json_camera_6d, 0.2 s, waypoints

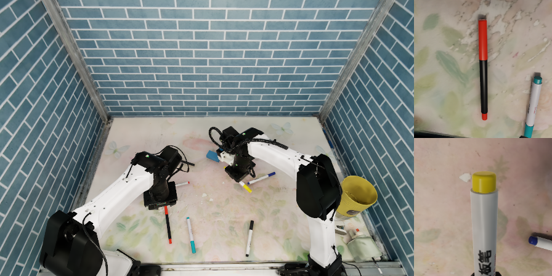R 120 159 896, -2 63 78, 75 -50 43, 11. L -147 228 777, -1 64 77, 97 -17 15, 39. Camera 880, 1 -63 -77
{"right": {"position": [0.120, 0.159, 0.896], "rotation": [-0.661, -0.592, 0.461, 0.750, -0.503, 0.429], "gripper": 0.011}, "left": {"position": [-0.147, 0.228, 0.777], "rotation": [-0.228, -0.750, 0.621, 0.974, -0.169, 0.153], "gripper": 0.039}}

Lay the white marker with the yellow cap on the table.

{"right": {"position": [0.093, 0.155, 0.913], "rotation": [-0.863, -0.393, 0.317, 0.505, -0.666, 0.549], "gripper": 0.004}, "left": {"position": [-0.148, 0.228, 0.777], "rotation": [-0.228, -0.749, 0.622, 0.974, -0.169, 0.154], "gripper": 0.039}}
